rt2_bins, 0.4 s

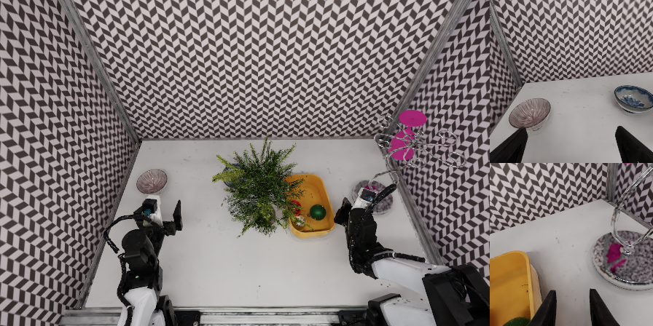R 341 -288 105, 92 -22 -34, -28 -95 -16, 31. L 299 316 191, 100 -6 -7, -7 -100 -6, 86. Camera -95 52 881, 62 2 -78, 0 -100 -2

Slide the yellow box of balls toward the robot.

0 112 148 125 166 192 113 174 84 112 146 127 148 70 24
